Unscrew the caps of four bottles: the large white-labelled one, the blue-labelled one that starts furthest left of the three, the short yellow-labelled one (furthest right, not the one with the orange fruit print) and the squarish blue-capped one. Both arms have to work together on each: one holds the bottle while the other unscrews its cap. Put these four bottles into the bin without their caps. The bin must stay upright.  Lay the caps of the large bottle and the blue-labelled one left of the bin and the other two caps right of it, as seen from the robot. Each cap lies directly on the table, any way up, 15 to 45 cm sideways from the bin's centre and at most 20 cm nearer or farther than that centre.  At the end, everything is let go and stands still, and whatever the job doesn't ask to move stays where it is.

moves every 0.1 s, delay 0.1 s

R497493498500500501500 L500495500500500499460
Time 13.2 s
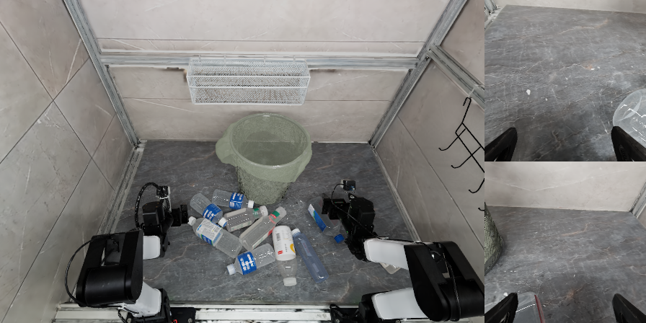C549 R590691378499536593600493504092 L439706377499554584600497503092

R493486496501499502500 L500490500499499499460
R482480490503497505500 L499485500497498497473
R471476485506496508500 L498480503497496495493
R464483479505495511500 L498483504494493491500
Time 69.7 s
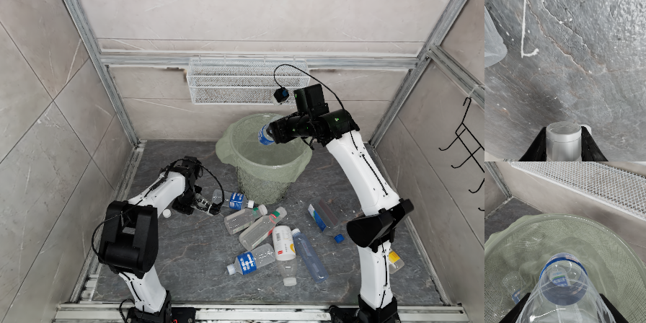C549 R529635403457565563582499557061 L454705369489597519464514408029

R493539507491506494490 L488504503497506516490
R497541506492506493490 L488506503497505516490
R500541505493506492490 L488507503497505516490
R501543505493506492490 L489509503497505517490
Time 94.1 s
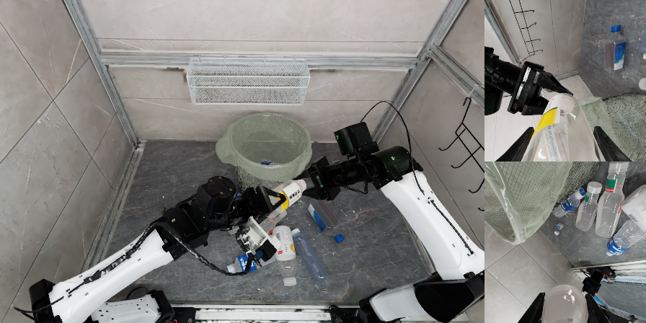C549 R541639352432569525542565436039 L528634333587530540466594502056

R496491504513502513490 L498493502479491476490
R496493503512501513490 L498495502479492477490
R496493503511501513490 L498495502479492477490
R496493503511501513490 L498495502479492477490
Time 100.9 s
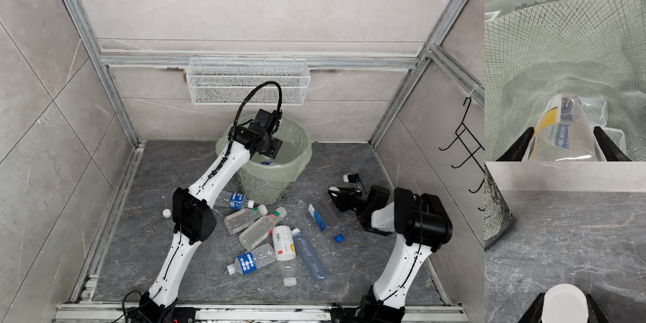C549 R597710395451537579587513547039 L530663414529572563586510449056

R506506499 L498511494497499504490
R505505498 L498511494497499504490
R503503498 L498511495497499504490
R501502498 L498511496497499504490
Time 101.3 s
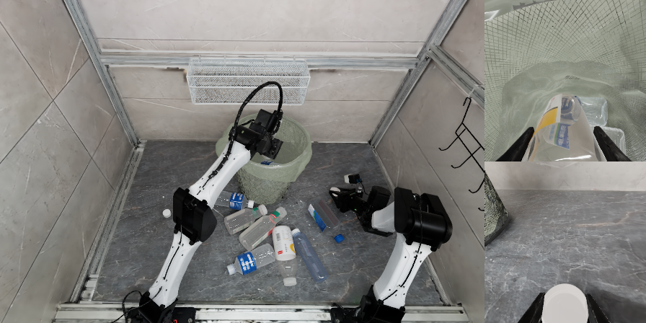C549 R599711396453537580588512546039 L530663414528572563586511450056

R500502498 L498509497498499503490
R499503498 L499506499
R499503498 L499503500
R499503498
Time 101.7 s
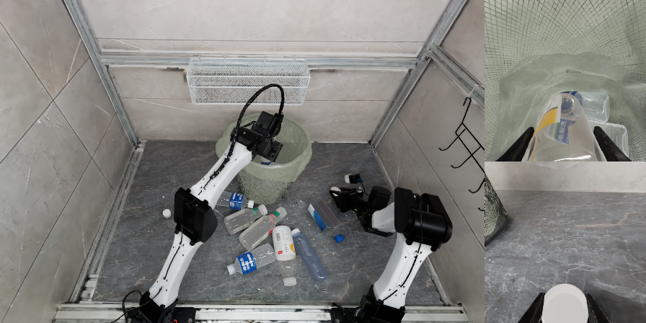C549 R599711396453537580588512546039 L529666412525574562586513450056

R499502498
L501497501
L501495501
L501495501
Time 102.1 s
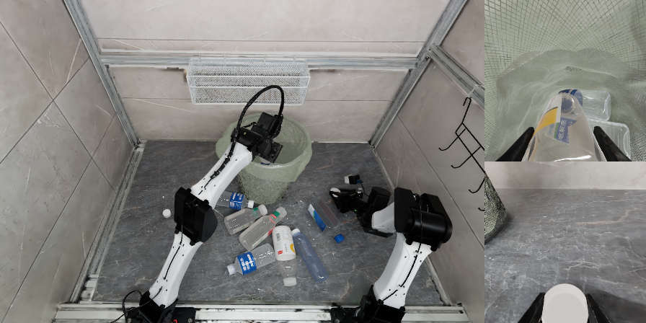C549 R599712395453537580588512546039 L529667412524575561586513450056

L501495501
L501495501
L501495501
L501496501
L501496501
L501496501
L500497500
L500497500
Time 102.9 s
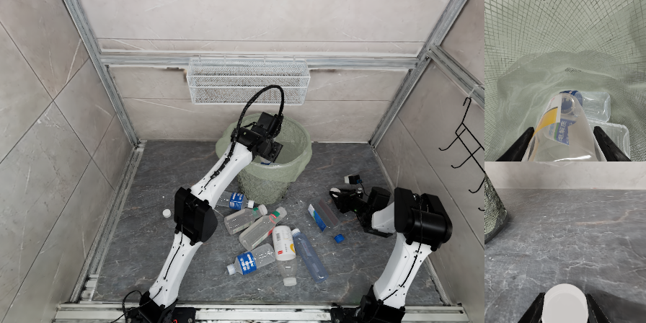C549 R599712395453537580588512546039 L529667413525575562586513450056

L500497500
R500499500500500500521 L500497500500500499523
R500500500500500500521 L500497500500500499523
R500500500500500500519 L500497500500500499520
hold
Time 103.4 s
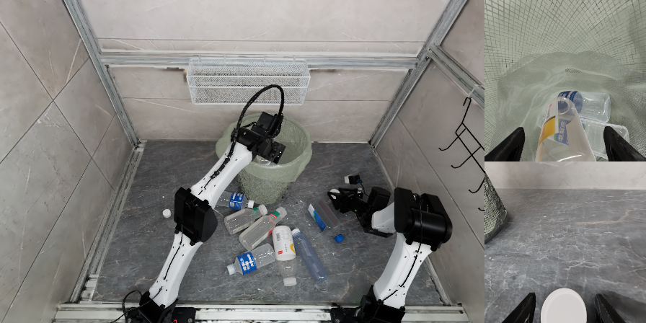C549 R599712395453537580588512546058 L529666413525574562586513450077

hold
hold
hold
hold
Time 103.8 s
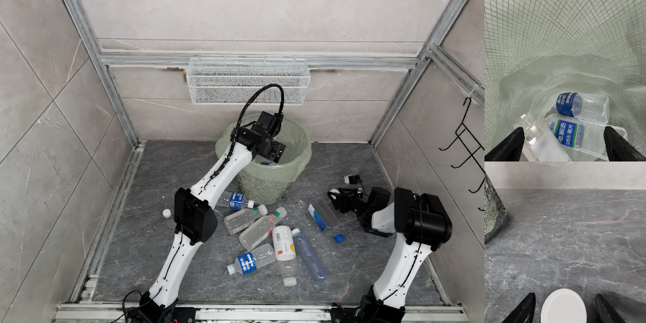C549 R599712395453537580588512546058 L529665413525574563586513450077

R500489500 L502488499501501496500
R500478500 L504475500503502491500
R500464499 L505454495506503486500
R500451498 L505435490508504481500
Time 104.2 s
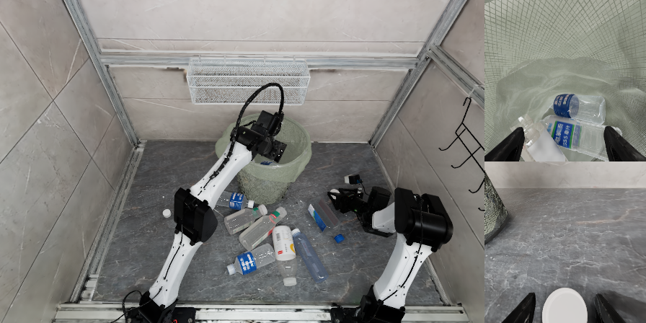C549 R599711395453538580588513546058 L531664412529573562586509449077

R499456494499500498500 L501425484509504481500
R498468489496500498500 L497426480509504481500
R498480485494501498500 L495438479506504484500
R498490488494501499500 L496464486503503489500
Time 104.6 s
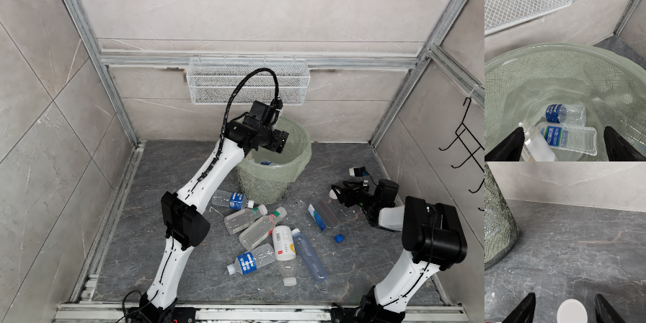C549 R599697393454537580588511546058 L532644407543562566584499446077

R498492484494501498500 L496472485501504489500
R497494479493501498500 L495476479498505489500
R497491475493501497500 L493469472497505487500
R496488472494501496500 L492460465497506483500
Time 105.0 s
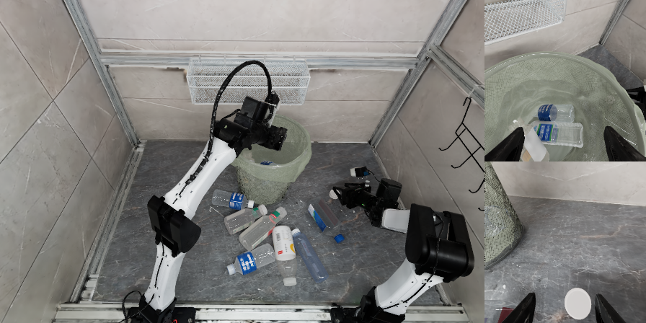C549 R598695389455542579589512544058 L531636402551559563582490444077

R495489469493501496500 L492460459495507481500
R495494472493501497500 L494469465494507483500
R495495469492500496500 L496477465491508483500
R494496465491500496500 L498485462488509482500
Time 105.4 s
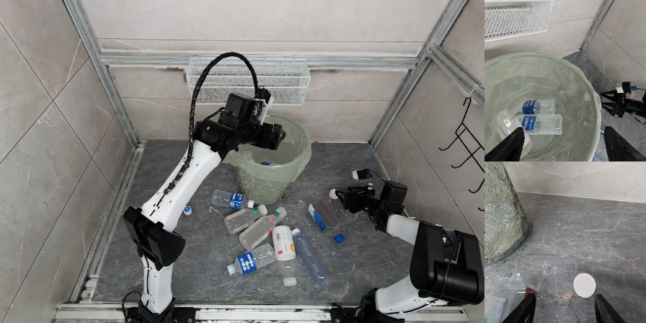C549 R597691382458547578590510542058 L528625390563553557576474441077

R492497458490500495500 L499493457484510482500
R492497455490500494500 L500491455484511481500
R492503453489500493500 L502489455484512480500
R492509450487500493500 L503491456484512481500
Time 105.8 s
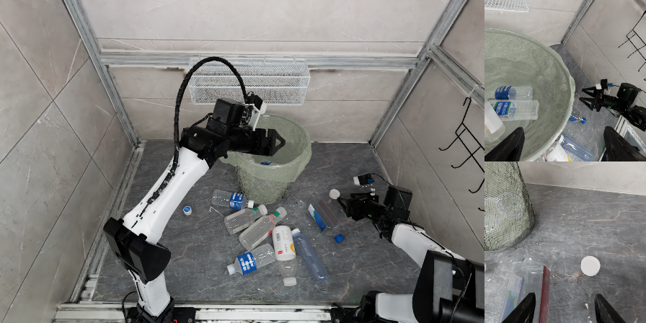C549 R596687371462553576591508541058 L527624378575550544566452442077

R493515448486499492500 L504495457483513481500
R494518447486499492500 L505498458483514482500
R495516460488499494500 L504497470488511486500
R495518462488499494500 L503496474490510488500
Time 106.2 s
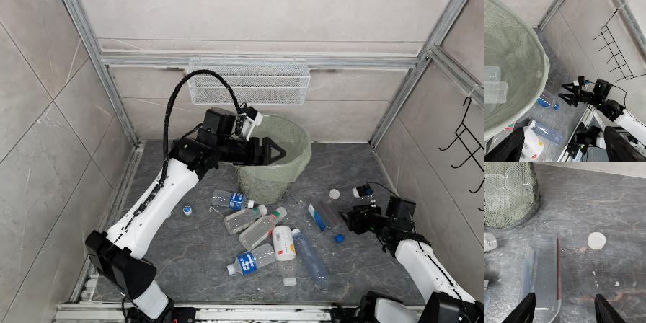C549 R594688358466562571592504540058 L528623365586544527551432447077

R496517465489499494500 L503496477492509489500
R496517465490498494500 L501500476491509490500
R497513470492498495500 L500499479493508491500
R497512475492498496500 L500498483495507492500
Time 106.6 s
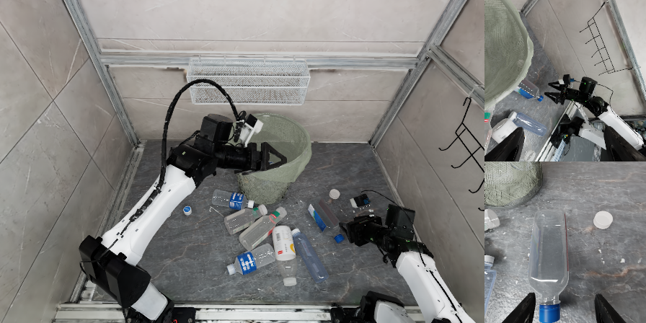C549 R593692349470568566592501540058 L529623358591538516541423452077

R497512477493499497500 L499498486496506493500
R497511479494499497500 L499498487497506494500
R497509481494499498500 L499499489497505495500
R497508483495498498500 L498499489497505495500
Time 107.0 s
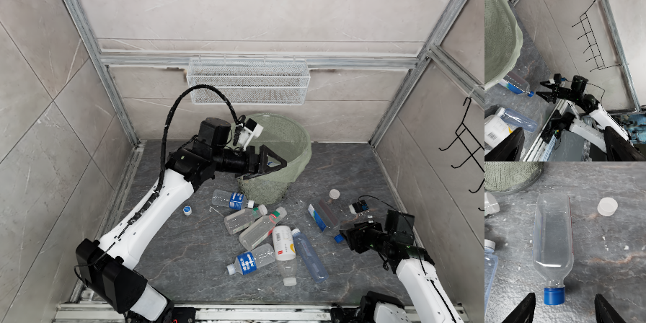C549 R593694344472572563591500540058 L529623355594533511534418454077

R497507484495498498500 L498500489497505496500
R497508484495498498500 L498501489497504496500
R497506486496499498500 L498501491498504496500
R497506489496499499500 L498501493499503497500
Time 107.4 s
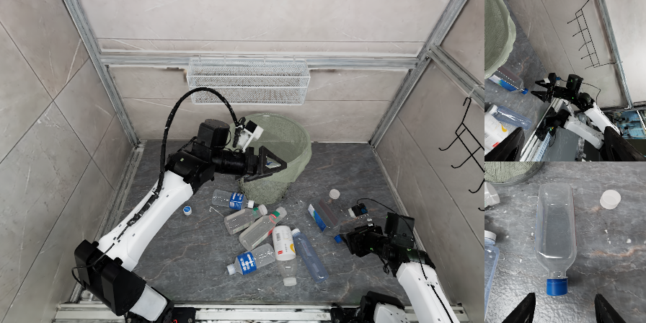C549 R593695342473574562591499541058 L529623353595531507531415456077

R497505491496499500500 L498500495500503498500
R498504492497499500500 L498501496
R498503493497499500500 L498501496
R498503493 L498502497
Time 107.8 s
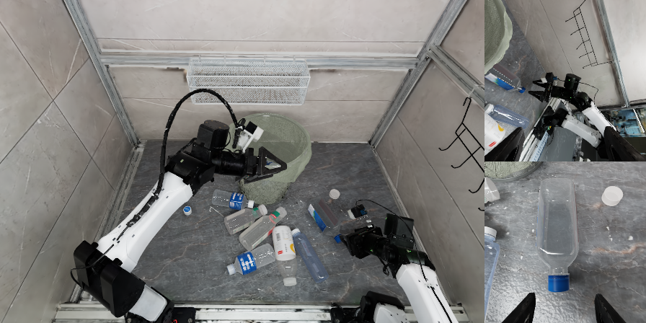C549 R593696341473575561591499541058 L529623352595530506529415457077

R498502494 L498502497
R499501496 L498501498
hold
hold
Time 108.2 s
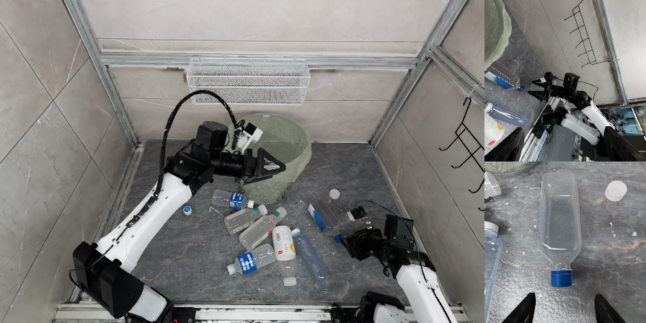C549 R592696339473576559591500542058 L529623351596529504528414457077

hold
hold
hold
R497508504501500500490 L500501500500499500512
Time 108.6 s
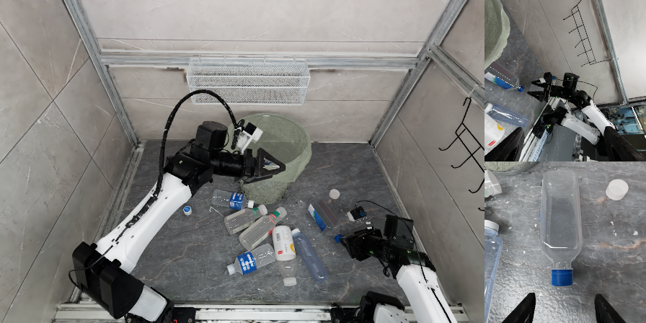C549 R592697339473577559591500542058 L529623351596529504527414456077

R495516507501500500490 L500501500500499500512
R494522510501500500494 L500500500500499500506
R497519514
R500511515503503501500
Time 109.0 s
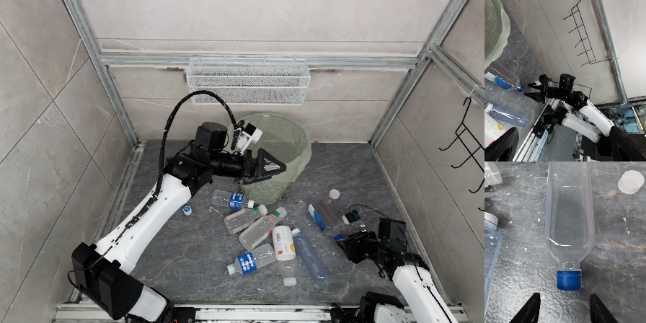C549 R590703339472578556589501545049 L528623351596528504527414456088

R501506515505503501500
R502503514506503500500
R501505512505503500500
R501506510503502500500
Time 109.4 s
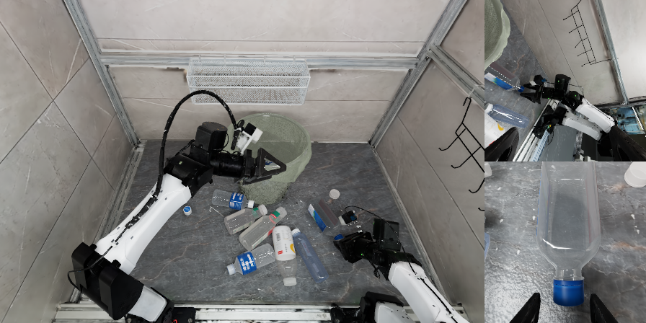C549 R590707340472578556590501544049 L528623351596528504527415456088

R501504510503502501500
R501503509503502501500
R501504509503502501500
R500504508503502501500
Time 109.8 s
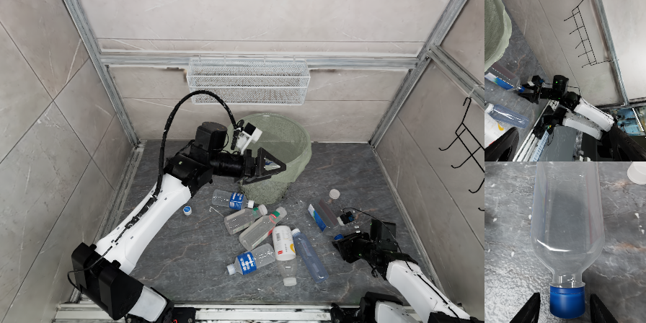C549 R590710341472577557590500544049 L528623351596529505528414456088

R500502507503502501500
R500499507503502501500
R501497507502502500500
R501497506
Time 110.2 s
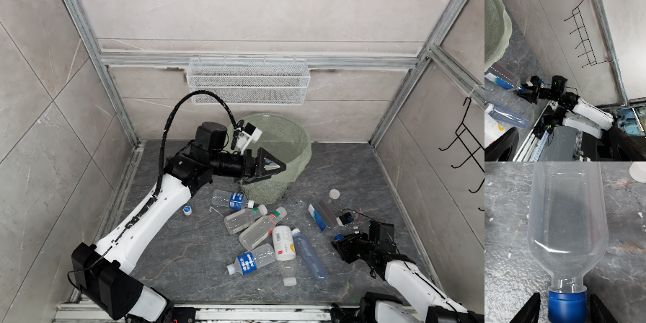C549 R589711342472577557590500544049 L528623351596529505528414456088

R501497505
R502497505502502501500
R502497505
R501497504
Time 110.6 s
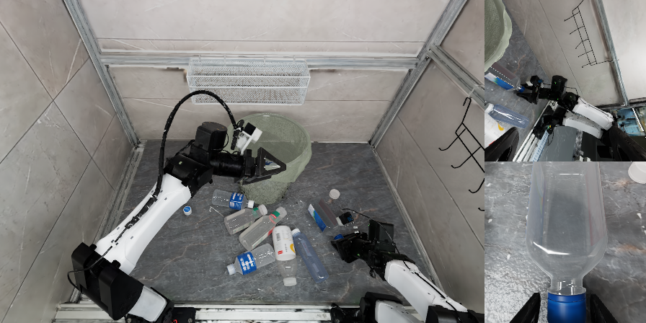C549 R589711342472577558590500543049 L528623351596529505528414456088

R500498502
hold
hold
hold
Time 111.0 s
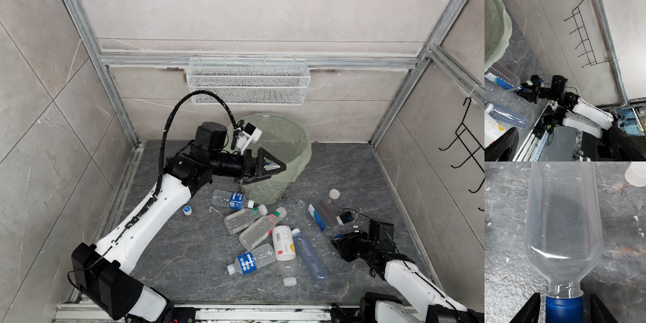C549 R589711343473576559590500543049 L528623351596529505528414456088

R501499499500500500460
R501500497500500500460
R501500497500500500470
R500500497500500500471
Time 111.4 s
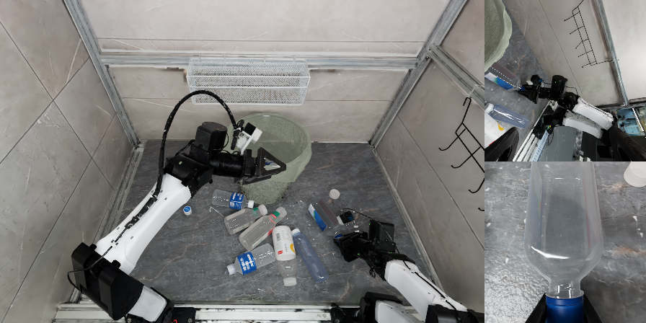C549 R590711343473576559591500542030 L528623351596529505528414456088

R500494497499500500471
R500488496
R499476496500498500490
R499464498
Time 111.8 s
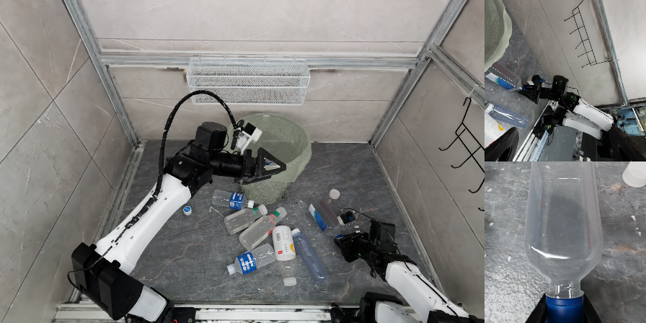C549 R590709342473576559591500542030 L528623351596529505528414456088

R496456495505492500490
R492453490507486500490
R486456483509481500490
R480457480510477500490
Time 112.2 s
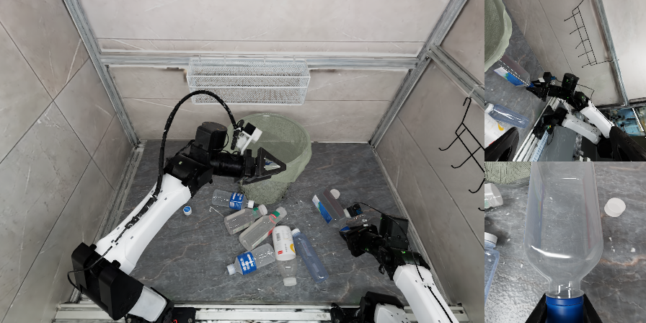C549 R590694343471571565589494545030 L528623351596529505528414456088

R476455477512474500490
R474451477513473501490
R471445478513472501490
R468442478513471502490
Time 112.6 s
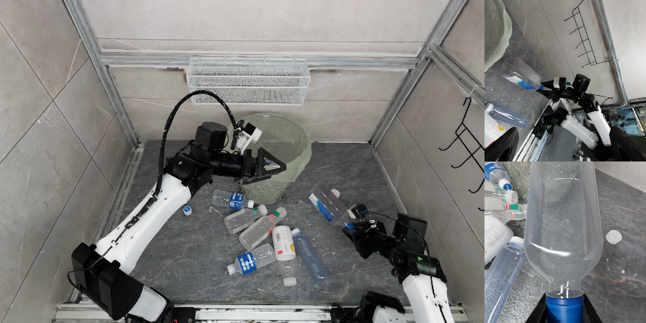C549 R586679339460562568578485560030 L528623351596529505528414456088

R468442482512471503490
R469445486511471503490
R470449491510471504490
R470450494511471505490
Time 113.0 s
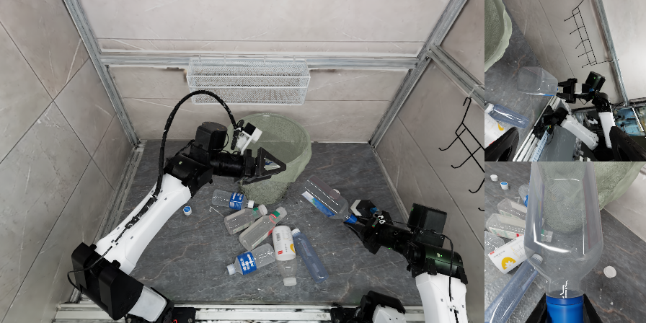C549 R580660337444552564561474575030 L528623351596529505528414456088

R471455494510473505490
R471457493510475505490
R478472491507482505490
R485484489503488505490
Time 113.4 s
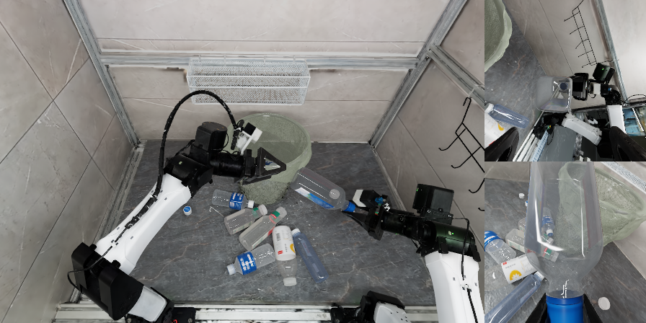C549 R574647338430545555544466583030 L528623351596529505528414456088

R490494489500493504490
R492495490499494503490
R493495492500495503490
R493495492500496503490
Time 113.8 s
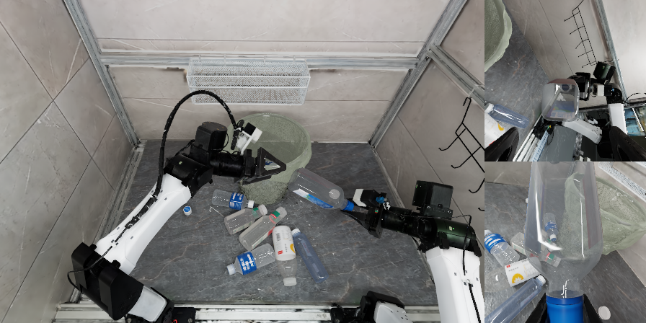C549 R573645338427544552540465585030 L528623351596529505528414456088

R494496493500497503490
R496498496499498502490
R498498497
R499498499
